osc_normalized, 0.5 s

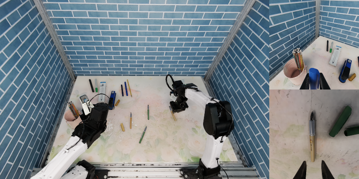R 374 -225 60, 1 1 -100, 20 -98 -1, 25. L 289 313 257, 79 54 -29, 56 -83 0, 16. Camera -120 73 888, 64 -2 -77, -1 -100 1

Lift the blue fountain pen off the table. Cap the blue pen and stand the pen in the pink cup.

[0.001, 0.003, 0.000, 0.000, 0.000, 0.000, 0.48, 0.000, 0.000, 0.000, 0.000, 0.000, 0.000, 1.00]
